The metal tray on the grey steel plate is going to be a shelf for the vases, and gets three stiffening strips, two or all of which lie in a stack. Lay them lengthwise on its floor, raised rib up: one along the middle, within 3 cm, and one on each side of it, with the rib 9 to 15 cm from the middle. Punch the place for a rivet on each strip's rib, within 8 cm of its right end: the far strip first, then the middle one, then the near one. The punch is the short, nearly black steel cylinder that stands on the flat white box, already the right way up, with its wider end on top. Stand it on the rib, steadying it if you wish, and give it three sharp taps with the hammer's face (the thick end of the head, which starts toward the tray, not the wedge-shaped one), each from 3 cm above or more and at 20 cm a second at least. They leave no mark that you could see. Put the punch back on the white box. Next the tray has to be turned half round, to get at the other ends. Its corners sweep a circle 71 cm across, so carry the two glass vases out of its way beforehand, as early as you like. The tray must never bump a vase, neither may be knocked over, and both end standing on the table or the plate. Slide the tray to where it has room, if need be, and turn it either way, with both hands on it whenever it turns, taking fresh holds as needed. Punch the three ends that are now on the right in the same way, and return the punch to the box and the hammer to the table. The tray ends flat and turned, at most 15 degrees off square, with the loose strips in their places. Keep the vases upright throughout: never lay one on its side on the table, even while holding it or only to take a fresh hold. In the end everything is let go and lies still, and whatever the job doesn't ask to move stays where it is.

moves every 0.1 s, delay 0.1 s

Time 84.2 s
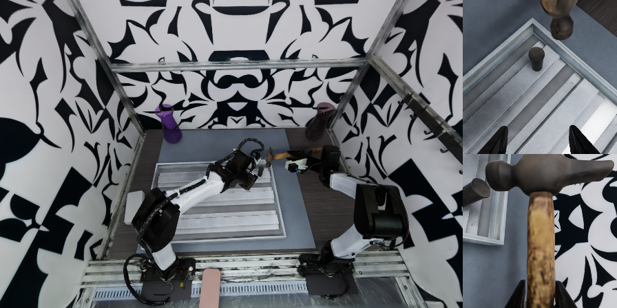C553 R563684385428531562499411545025 L520689358542578546573500432055

R474464520535477501490 L501496502
R480467514529482502490
R488474508520489502490
R493480506515494501490
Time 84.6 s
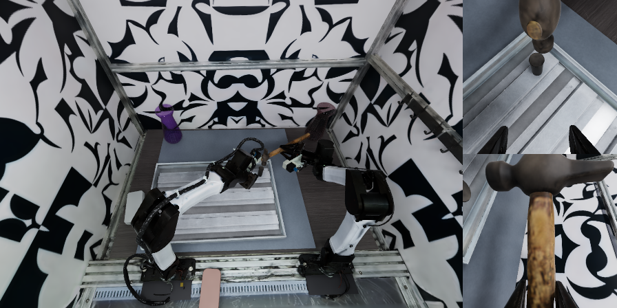C553 R556680390415516550494402521025 L521688359543577547573500432055

R496485506511497500490
R498488508509499500490
R498489509508500500490
R499490509508500500490
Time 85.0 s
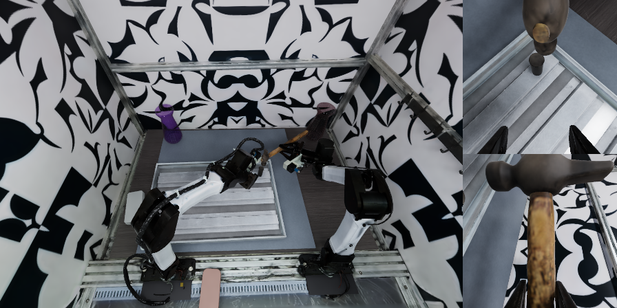C553 R555678390412513546494402516025 L521688359543577547573500432055

R499491508507501500490
R500494506504501500490
R500497504
R500499503
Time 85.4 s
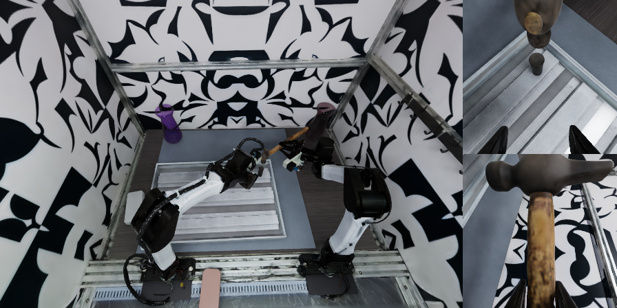C553 R554675391412510547493401510025 L521688359543577547573500432055

hold
R501502501
R501502501
R501502501
R501502501
R501502501
R501502501
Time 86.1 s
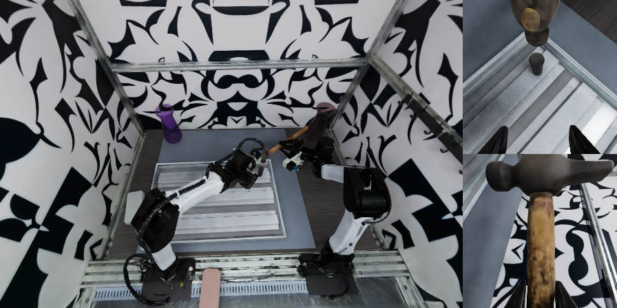C553 R554675392412510547494401509025 L521688359543577547573500432055

hold
hold
hold
hold
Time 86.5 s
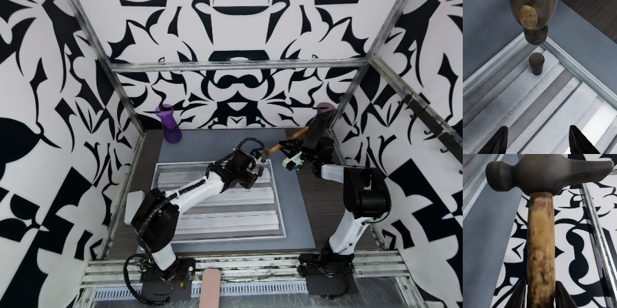C553 R554675392413510548494401510025 L521688359543577547573500432055

R500504500
R499507500
R499507499
R499504499
R499536498
R499571498
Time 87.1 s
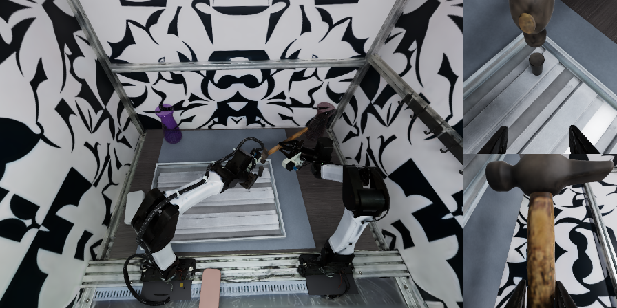C553 R555677393413511548494401511025 L521688359543577547573500432055

R499532496
R499472493
R499438494507499499490
R498444495509498499490
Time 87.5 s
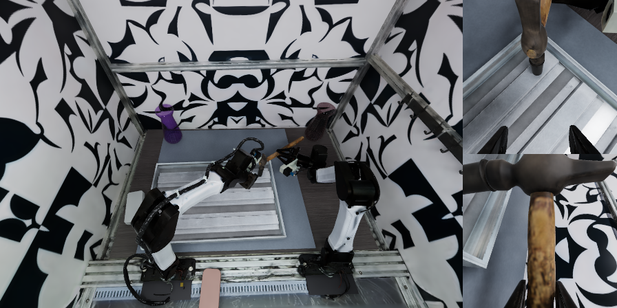C553 R555688393413513548495402517026 L521688359543577547573500432055

R498504497507498499490
R498565496
R498533494
R498476491
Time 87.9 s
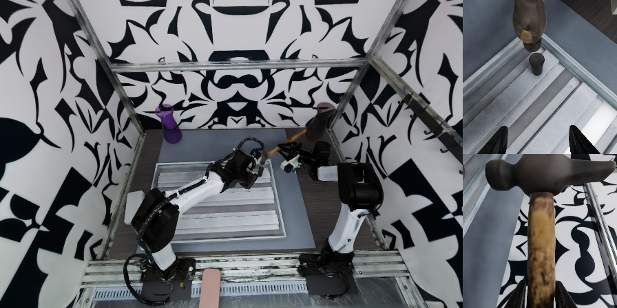C553 R555687394413510549495401512026 L521688359543577547573500432056

R498440492505498499490
R498444494509498498490
R498503496507498499490
R498565495
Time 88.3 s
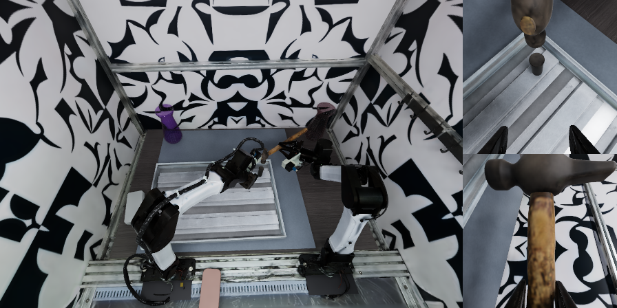C553 R555678393413509549494401509025 L521688359543577547573500432056

R498533494
R498477491498498499490
R498440493505498499490
R498443494509498498490
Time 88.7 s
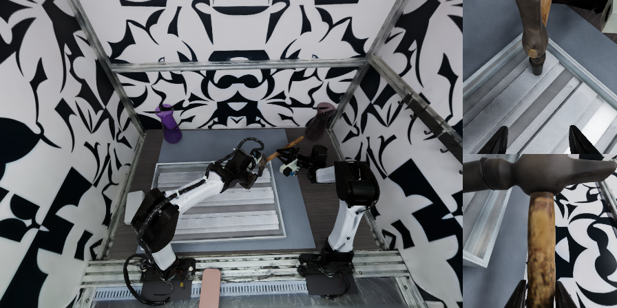C553 R555689393413513548495402518025 L521688359543577547573500432056

R498467496507498499490
R498493495
R498500494
R498498495
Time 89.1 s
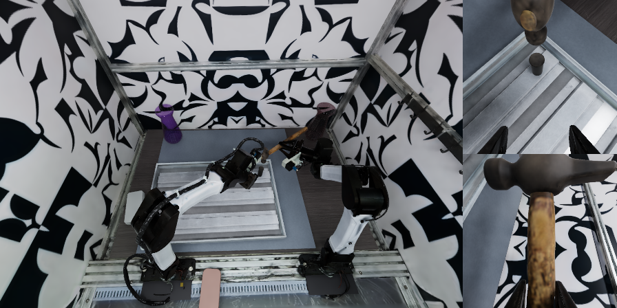C553 R555677393413510549494401510025 L521688359543577547573500432056

R498496495
R498495496
R498494496502498500490
R499494496
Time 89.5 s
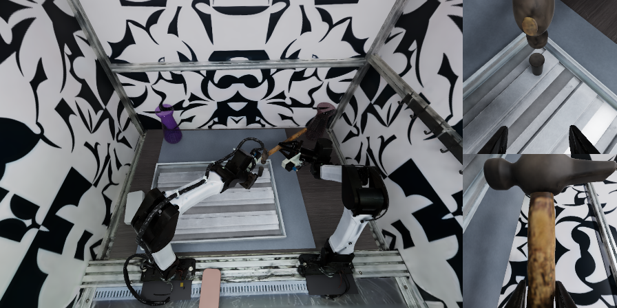C553 R555679393413512548494401512025 L521688359543577547573500432056

R499494497
R499495498
R500497499
hold
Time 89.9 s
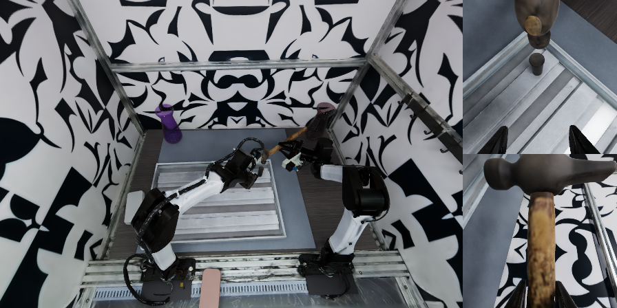C553 R554677392413511547494401510025 L521688359543577547573500432056

hold
hold
R509500500 L505504505499500502500
R518500500501501500490 L509508511497499503500
R540498499502502500490 L520516521494500506500
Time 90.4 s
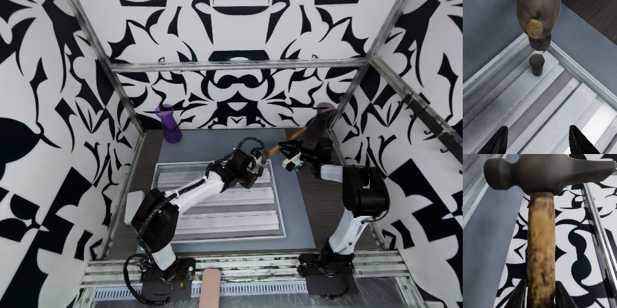C553 R554677392412510547494401510025 L521686360544577547573500432056

R561497498502503501490 L526532526489500510500
R568496498502503501490 L526545528486500513500
R562497496502502501490 L521551526486500514500
R540498495 L514555518488500511500
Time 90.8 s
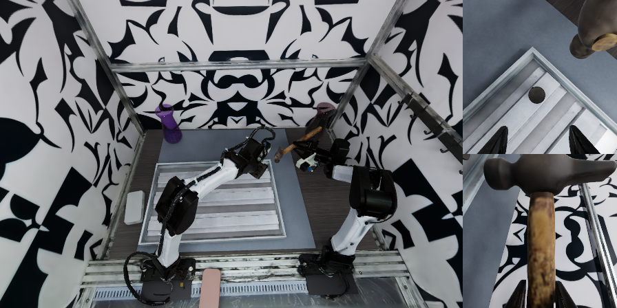C553 R574676392415508552495400507025 L532689371540580544573501432056

R523497496501497501490 L509557511491500509500
R509498498500496501490 L503552504493500507500
R504500500499497501490 L502543504495500505500
R502501502 L501529503497500503500
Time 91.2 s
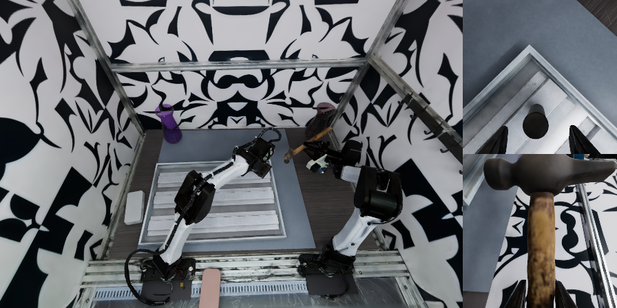C553 R581674390415506552495400505025 L536701376534586538573501432056

R503502503 L501519503
R503502504 L501515503
R503502504 L500515503
R503503504 L500515503
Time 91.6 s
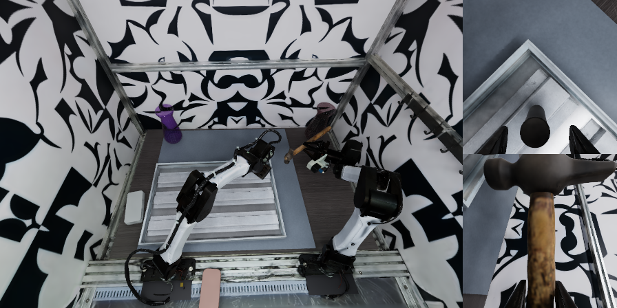C553 R581674390414506551495400504025 L536703376534587537573501432056

R503505502 L500516502
R502507501497500501490 L500515502
R502507501 L499511501
R501506501 L499505501
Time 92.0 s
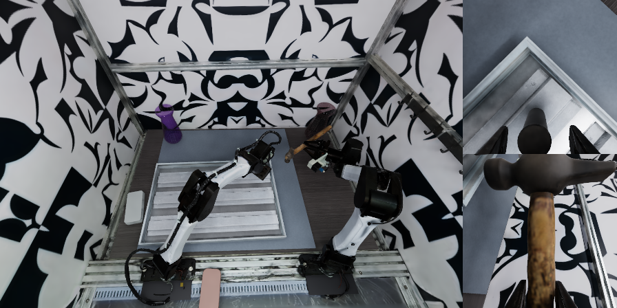C553 R582673391414506550495400505025 L537707376533587536573501432056

R501505501
R501503501
hold
hold
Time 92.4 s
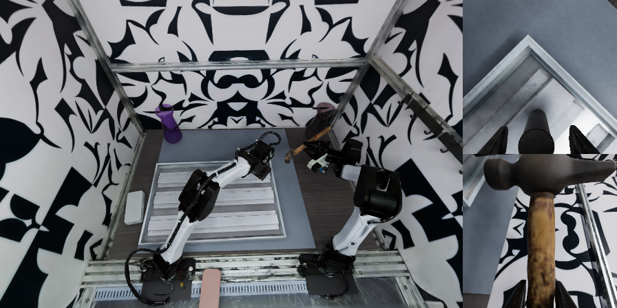C553 R582675391414507550496400506025 L536707376533587536573501432056

hold
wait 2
L500499499500500500460
L499500499500500500460
L500500499500500500473
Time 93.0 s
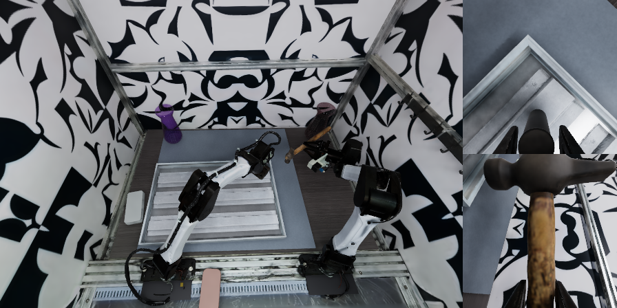C553 R582675391414507550496400506025 L536707376533587536573501432037

L500500499500500500487
L500500499500500500487
L499500500500500500487
L500492499
L500485499
L500476490500502500490
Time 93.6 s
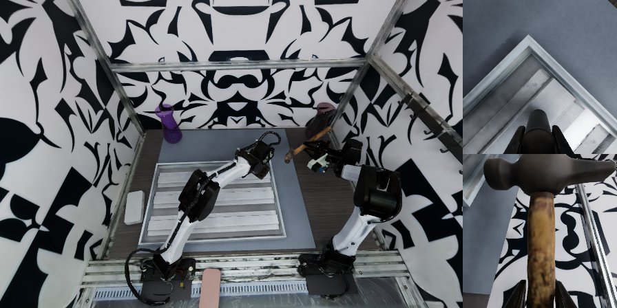C553 R582675391414507550496400506025 L536707376532587536573501432023

L500468482500504500490
L502469461501506499490
L502471442501508499490
L505477432502510497490
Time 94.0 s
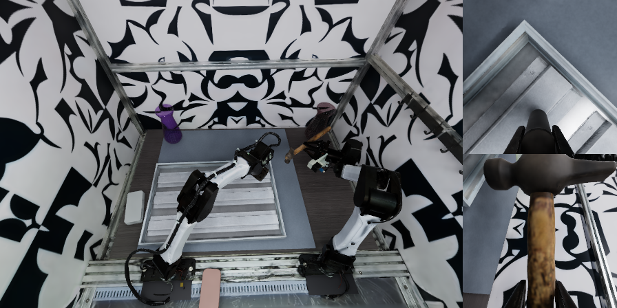C553 R582675391414507550496400506025 L534707373530589534573501431023

L512480438505510494490
L512489462506507493490
L511496481506504493490
L510499496505501493490
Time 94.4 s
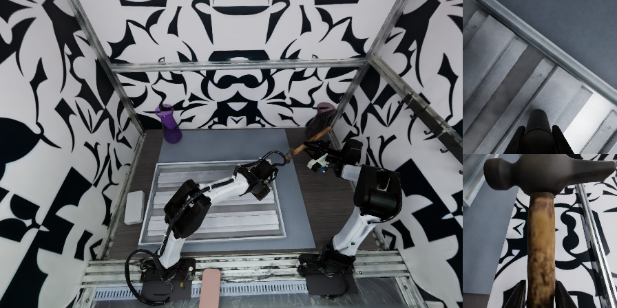C553 R582675391414507550496400506025 L534707349532590528563502422023

L507503500503500494490
L504502500502500496490
L502502498
L500502496
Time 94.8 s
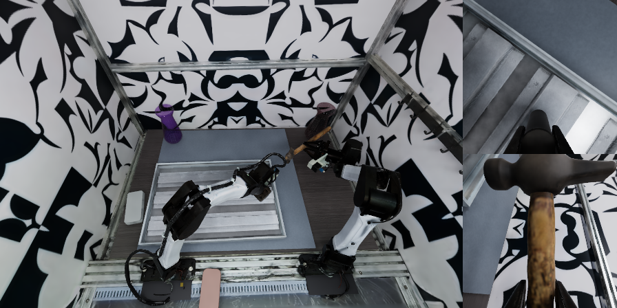C553 R582675391414507550496400506025 L536707350537587532562502422023

L499502495
L499502495
L499502495
L498502496
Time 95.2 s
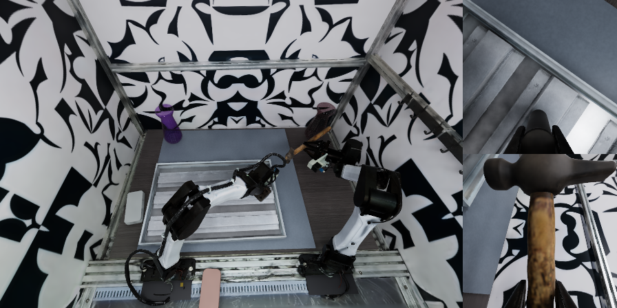C553 R582675391414507550496400506025 L536707350538587533562502422023

L498502496
L498502496
L499502496
L498502496
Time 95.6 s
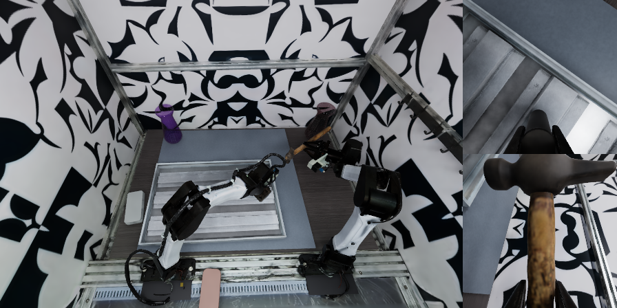C553 R582675391414507550496400506025 L536707350538586533563502422023

L499502496
L498502496
L499502497
L499502497
L499502497
L499502497
L499502497
L499502497
L499502497498501501529
L499502497499500501529
L500500500500500500520
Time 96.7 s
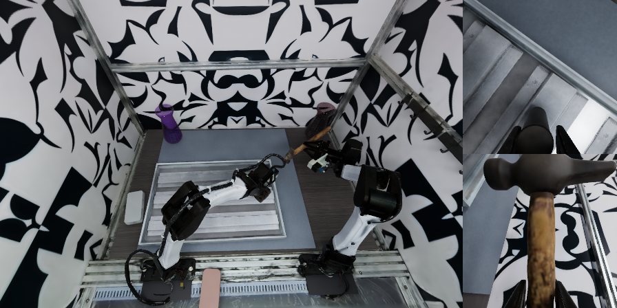C553 R582675391414507550496400506025 L535708349537588530562501422041

L504495507503499498500
L505493510504499497500
L505493510504499497500
R495501495 L504485509504499497500
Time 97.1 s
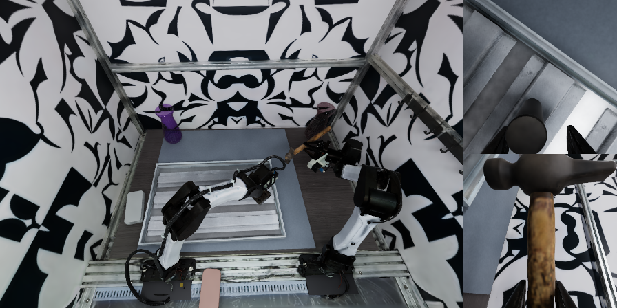C553 R582675391414507550496400506025 L535709347535589528562501421051

R490503490 L502477506503499497500
R478501478 L496460501504499497505
R468498467497501502490 L491443496505499496505
R459483459497501503490 L477441485507499492500
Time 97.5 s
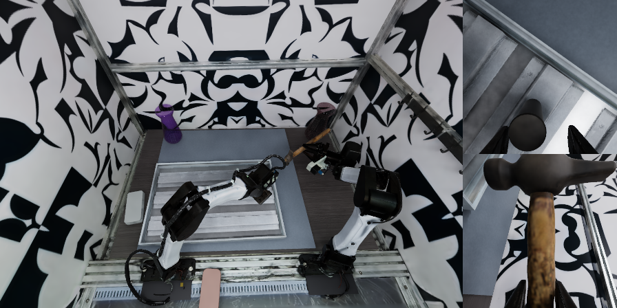C553 R580677388414507550496400507025 L534706347536589529562500421054

R457467459499501504490 L465449476509499490500
R460475461502502502490 L458469469508499491500
R464494463503504500490 L462481473508499492500
R469514469501505499490 L477485485508499493500
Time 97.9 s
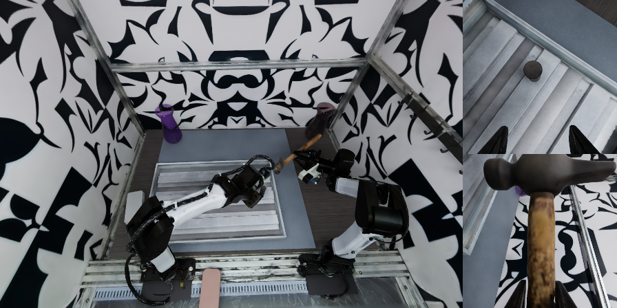C553 R565671374412505546498400507025 L523692337544583535562500421055

R474522475501506498490 L487486493507499494500
R484514485503507498490 L497488501506499495500
R490503491505507498490 L500492504504499496500
R497494497507507498490 L501495505503499498500
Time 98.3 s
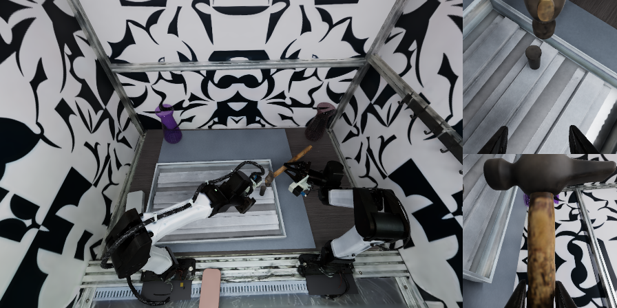C553 R556680365411508546497401512025 L518689333548580538562500421055

R499491499507506499490 L501495504503499498500
R501492499506505499490 L501495504503499498500
R500495498504504499490 L500496504503499498500
R500496498503503500490 L500496503
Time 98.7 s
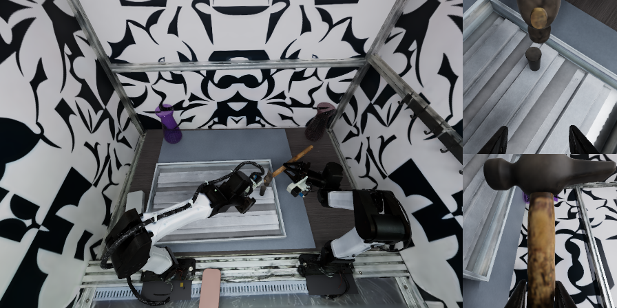C553 R556679365413508548496400509025 L518689334548579538562500421055

R500496498503503500490 L500496502
R499496498503502500490 L500497502
R500496499
R500496500
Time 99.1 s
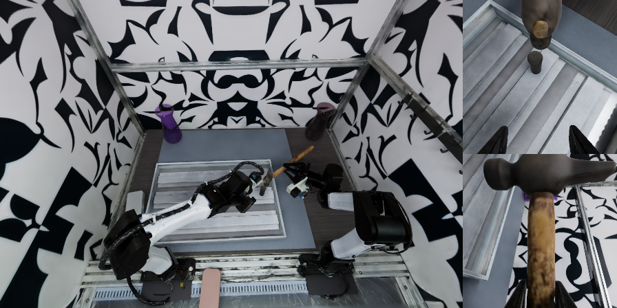C553 R555678364414507550496400507025 L518688334549577540562501422055

hold
hold
hold
hold
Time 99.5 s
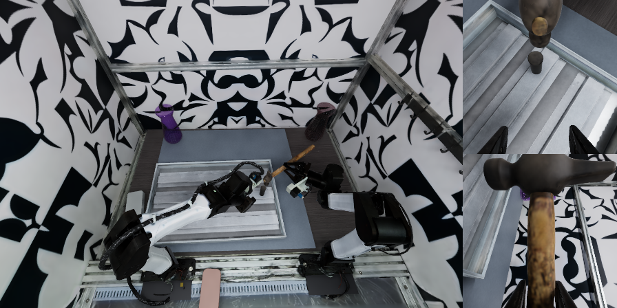C553 R556677364414506551496400505025 L518688334549577540562501422055

R498500501
R495498502
R496498502
R497498502
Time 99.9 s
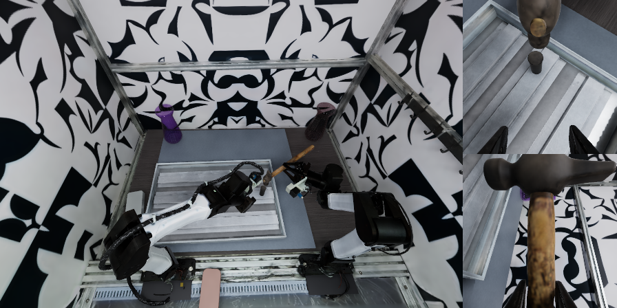C553 R555677364414506551496400506025 L518688334549577540562501422055

R500534502
R500570502
R500531501
R500468498
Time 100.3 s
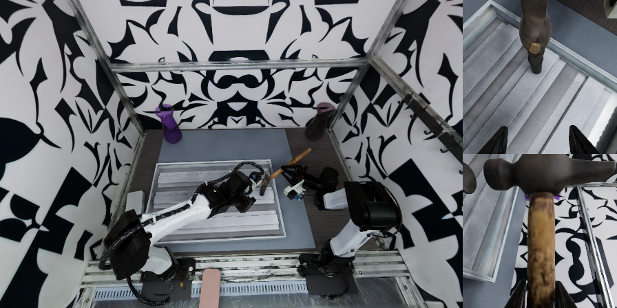C553 R554689365414508551497401510026 L518688334549577540562501422055

R499436499509500498490
R499454500508499498490
R499534504497499499490
R500598505487499499490
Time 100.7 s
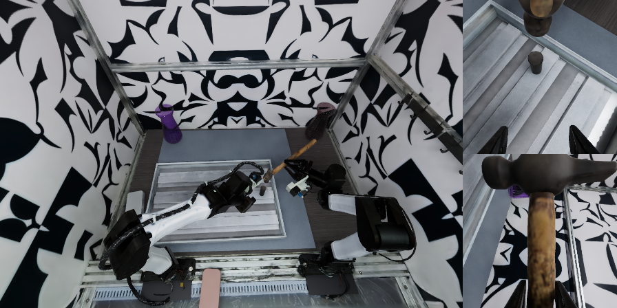C553 R554671364414500552497400495025 L518688334549577540562501422055

R500552501489500499490
R500472497
R499433499511499497490
R499452501509498498490
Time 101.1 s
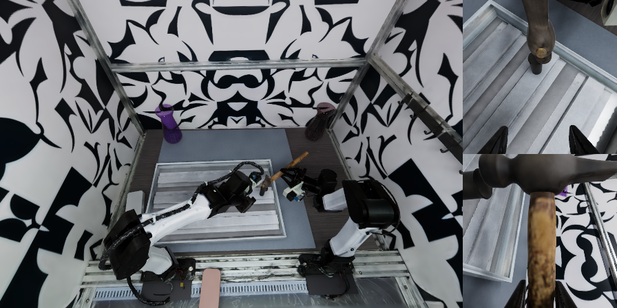C553 R555683364415507552497400509025 L518688334549577540562501422055

R499535504497499499490
R499599503487499499490
R500553500488499499490
R500471497
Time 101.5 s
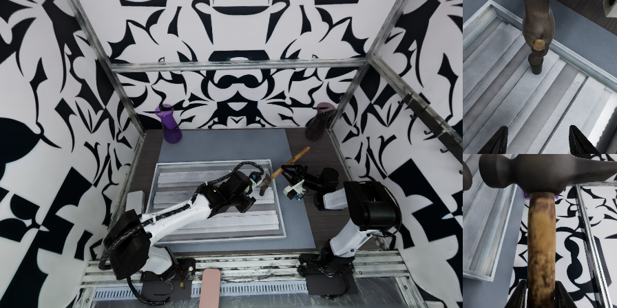C553 R555689365414508551498401511026 L518688334549577540562501422055

R499432500511499498490
R499451501509499498490
R499499504497499499490
R500527504487499499490
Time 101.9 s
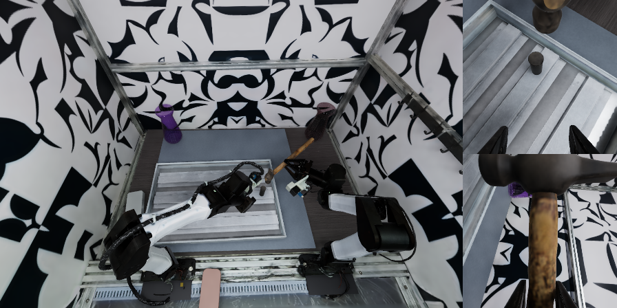C553 R554670364415501552497400496025 L518688334549577540562501422055

R500523503490499499490
R499515501494499499490
R499509501497499499490
R499504501
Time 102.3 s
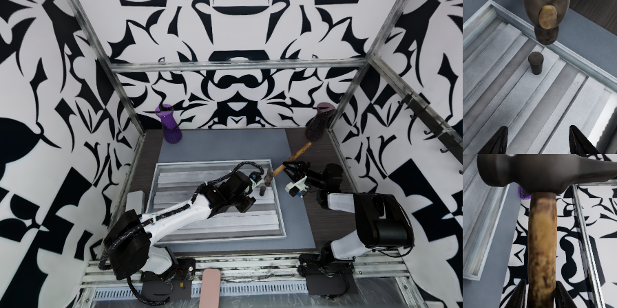C553 R555676364415506552496400506025 L518688334549577540562501422055

hold
hold
R499497500
R499497500
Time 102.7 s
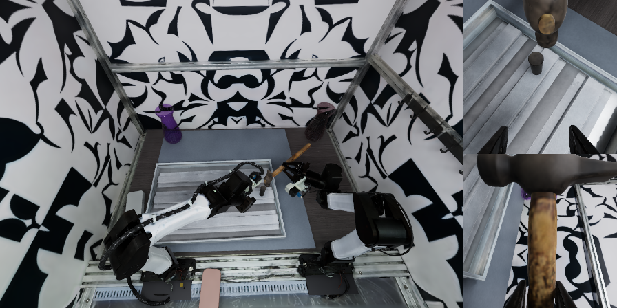C553 R555678364415507552496400507025 L518688334549577540562501422055

R499497500
R500497500
R500497501
R500497501
R500498501
hold
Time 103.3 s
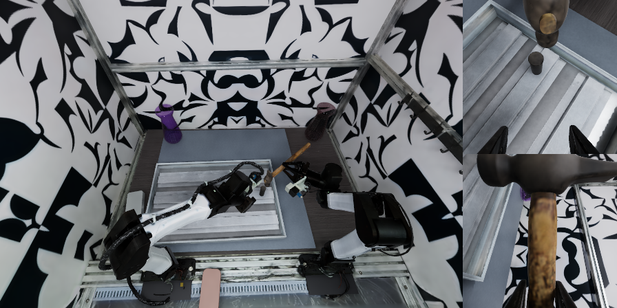C553 R554677364414507551496400506025 L518688334549577540562501422055

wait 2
R503500500499503499490
R507501499498505499490
R516502498493513498490
R526502496489521497490
R534502493483528498490
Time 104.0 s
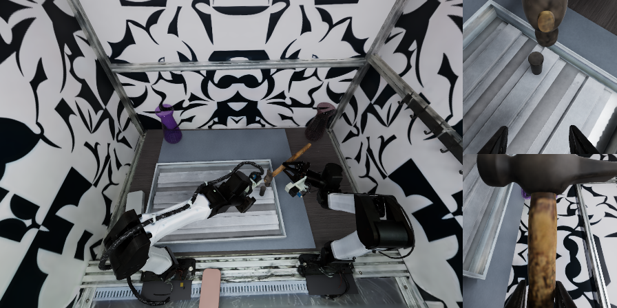C553 R555676364416509554495400509025 L518688334549577540562501422055

R541505494478533501490
R544512495473535504490
R545518495469535508490
R546522494466535510490
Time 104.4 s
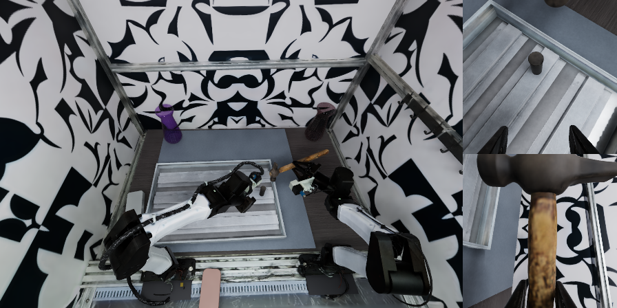C553 R565671362433515573499402520025 L518688334549577540562501422055

R546523493466534512490
R548521492466535513490
R550515492468535513490
R552514491469536513490
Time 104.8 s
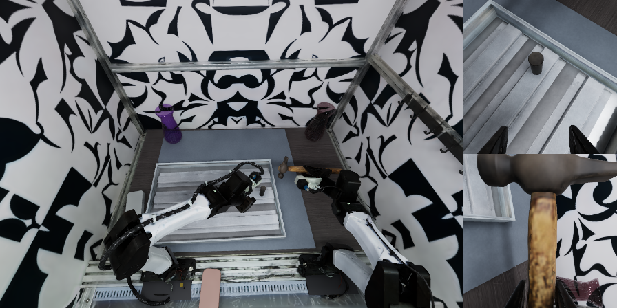C553 R575676360453532582516412544025 L518688334549577540562501422055

R554517489469537513490
R554525485468537513490
R555530483468537513490
R556537482468538513490
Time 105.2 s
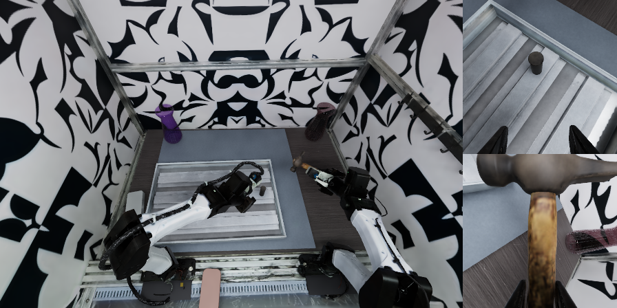C553 R593680358479555581547433557025 L518688334549577540562501422055

R556541480468539512490
R556543478471539512490
R556542478473540512490
R554540478476541513490
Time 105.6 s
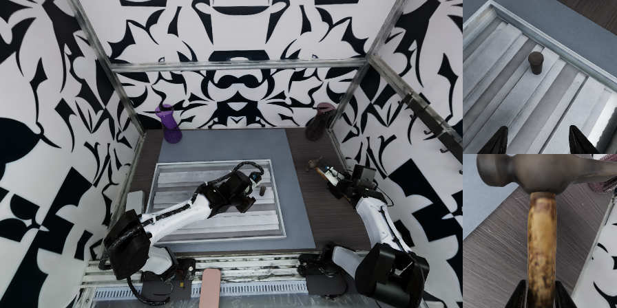C553 R610692354499576565574457552025 L518688334549577540562501422055

R551538479479542514490
R542533481484541517490
R534529481487541519490
R520522484491536518490
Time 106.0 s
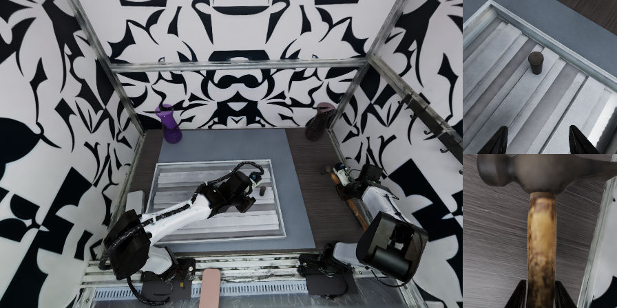C553 R625704350509588547594478524025 L518688334549577540562501422055

R510516487493531517490
R503516488495521512490
R500519489496514508490
R499523489496508505490
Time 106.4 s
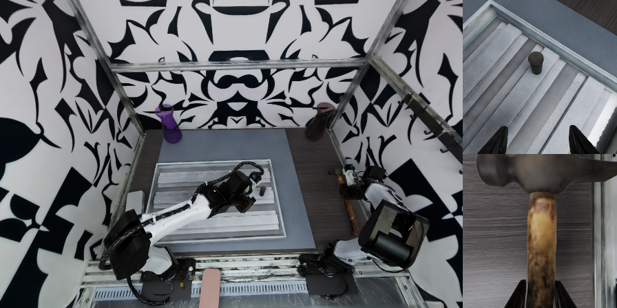C553 R630709349509591541600491499025 L518688334549577540562501422055

R497527489496505504490
R496528486495504504490
R495527485495503504490
R496519486495503503490
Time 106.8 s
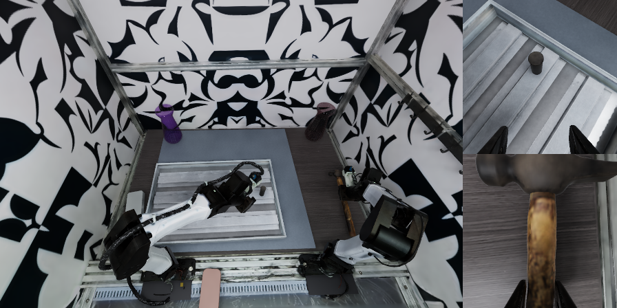C553 R630713350509591541600492495025 L518688334549577540562501422055

R496515487496503503490
R496512487496503503490
R496511487495503503490
R496512486495502503490
